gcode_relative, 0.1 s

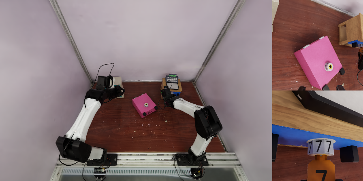R 444 -237 109, 66 -44 -61, -10 -86 51, 29. L 368 174 289, 61 -46 -65, -4 -83 55, 35. Camera -112 59 873, 64 1 -77, 0 -100 -2

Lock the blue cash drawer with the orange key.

T1 G91 G1 X0.2 Y-0.1 Z0.5 A3.7 B-0.3 C0.1 S0.0
T2 G91 G1 X0.0 Y0.0 Z0.0 A0.0 B0.0 C0.0 S35.8
